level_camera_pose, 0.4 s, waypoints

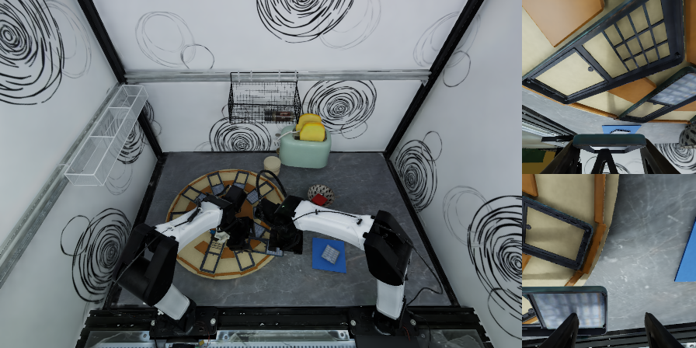R 79 797 327, 2 100 -2, 99 -3 -15, 63. L -38 797 352, 46 89 -7, 16 0 99, 53. Camera 885, 0 77 64, 100 0 0
R520699332502600498599497485063 L491699338546589493516500599053

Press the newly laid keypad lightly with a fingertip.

R520699333501600499599499484063 L491699338547588493516500599043
